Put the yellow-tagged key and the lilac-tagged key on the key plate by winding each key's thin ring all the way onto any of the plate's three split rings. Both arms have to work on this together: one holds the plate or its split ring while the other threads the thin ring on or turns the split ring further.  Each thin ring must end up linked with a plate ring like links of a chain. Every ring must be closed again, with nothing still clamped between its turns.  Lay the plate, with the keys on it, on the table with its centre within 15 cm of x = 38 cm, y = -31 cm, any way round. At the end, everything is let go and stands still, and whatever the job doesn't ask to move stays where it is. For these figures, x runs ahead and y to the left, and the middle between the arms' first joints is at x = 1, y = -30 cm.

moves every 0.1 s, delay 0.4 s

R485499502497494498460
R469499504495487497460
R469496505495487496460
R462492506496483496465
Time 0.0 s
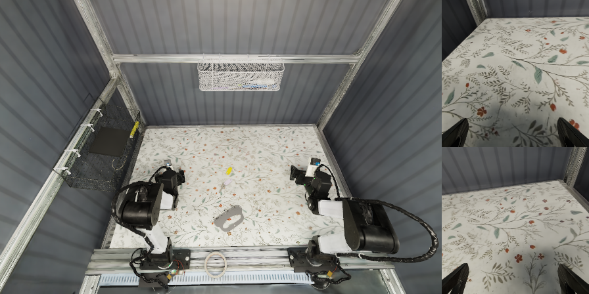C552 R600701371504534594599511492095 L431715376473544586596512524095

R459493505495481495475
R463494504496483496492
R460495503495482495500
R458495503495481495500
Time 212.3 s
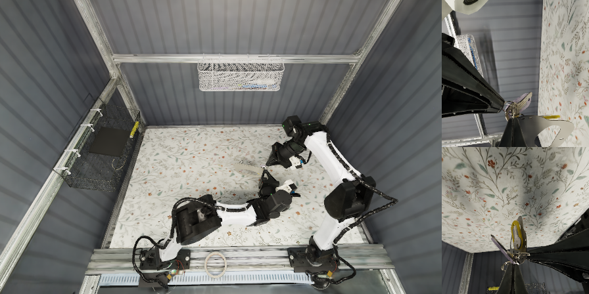C552 R549673357448585497492492401002 L547676353505510599491599490001

L500483499
L500484500
L500484500
L500484499
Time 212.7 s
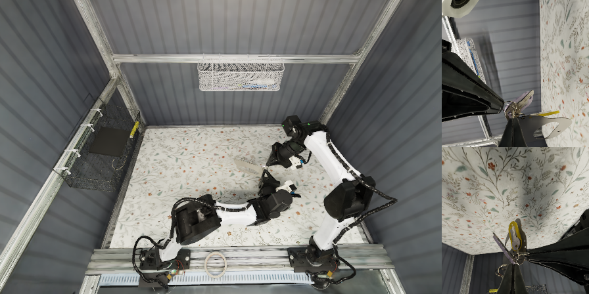C552 R549673357449586497491491401002 L547676353505511599486599490001

L500486499501500497499
R500502500 L500487500502500496499
R500502500 L501487501502500495499
R500502500 L501487501502500495499
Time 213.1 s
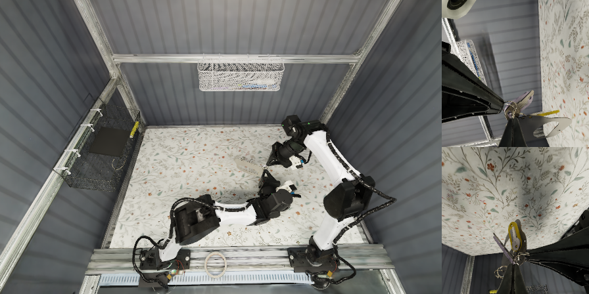C552 R550673357449586497491491401002 L547676353506512599485598490001

R500502500 L501488500502500494499
R500502500 L501488500502500494499
R500502500 L501488500502500494499
R500502500 L501489501502500494499
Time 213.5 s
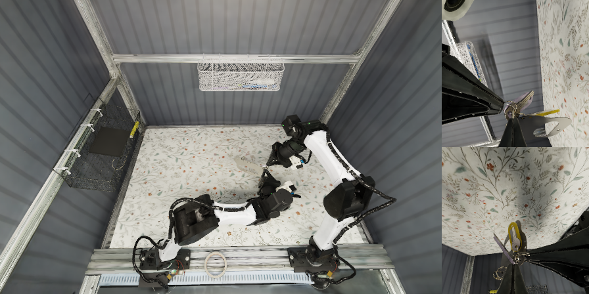C552 R549673357449586497491491401002 L547676353507512599482598489001

R500502500 L501489501502500494499
R500502500 L501490500502500494499
R500503499 L501490500501500495499
R500504499 L501492500501500495499
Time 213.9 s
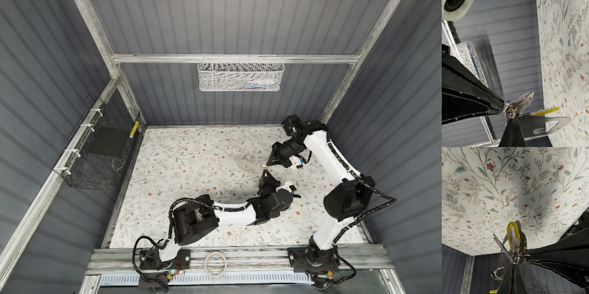C552 R549673357449586497491491401002 L547675353507512599482598489001

R500504498 L501492500501500496499
R500505498 L501493500501500496499
R500505498 L501494499501500496499
R500505498 L501494499501500497499
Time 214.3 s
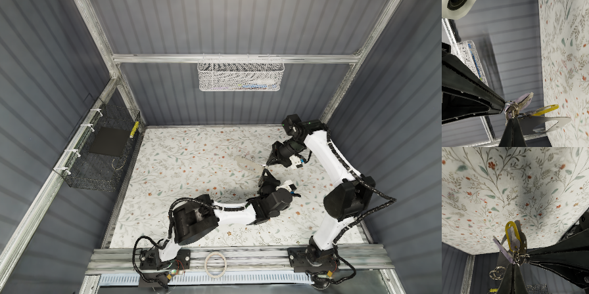C552 R549672358449586497491492401002 L547675353506511599483598490001

R500506498 L501495499500500497499
R500506498 L501496499
R500507498 L501496499
R500507498 L501496499
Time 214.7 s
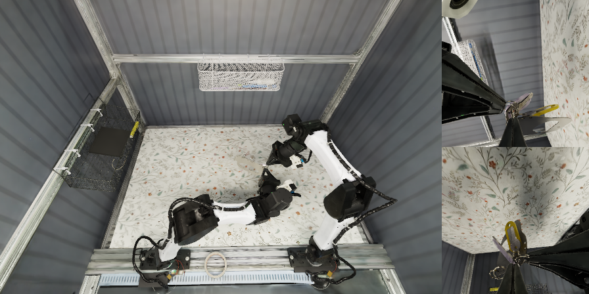C552 R549672358448586498491492401002 L547674353506511599484598490001

R501507498 L501497500
R501508498 L501498500
R501508498 L501498500
R501509498
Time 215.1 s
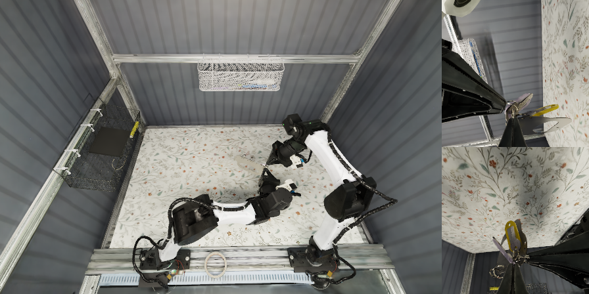C552 R549671358448586498491493401002 L547674353506511599487599490001

R501509498497500498500
R501509498497500498500
R501510498497500498500
R501510498497500498500
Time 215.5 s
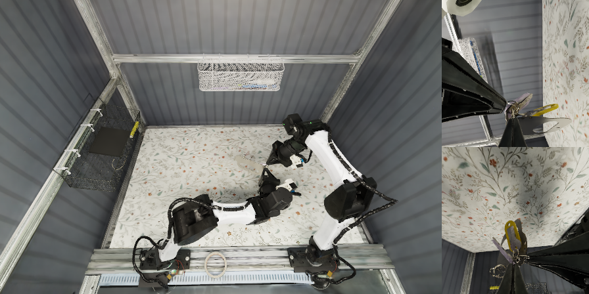C552 R549671358448585499491493401002 L547673353506511599487599490001

R501510498497500498500
R502508498497500498508
R502505499497500498508
R503498499497500498505 L500503499
R505494499496500498500 L501509499
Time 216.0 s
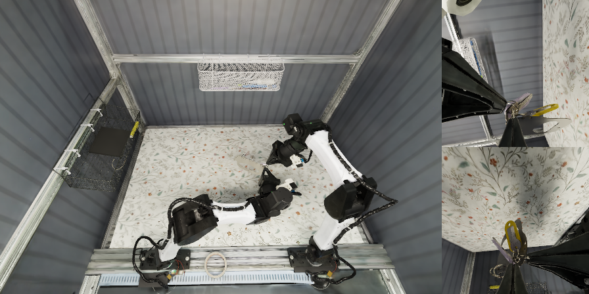C552 R549671358448585499491493401002 L547673354506511599487599490001

R505497499496500498500 L501513499499500504499
R505504498496500502500 L501520499498499498499
R505509498496500507500 L500525499497499491499
R505511498497500511500 L500526499497498484499
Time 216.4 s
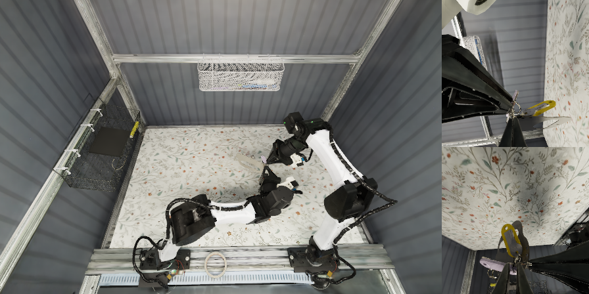C552 R549668358448585500491494401008 L547668354506509599492599492001

R504512498499500512500 L500528499497498479499
R503512498500500512500 L500529500497497477499
R503513499501499512500 L499530501497497475499
R503512499501499513500 L500530502497496473499
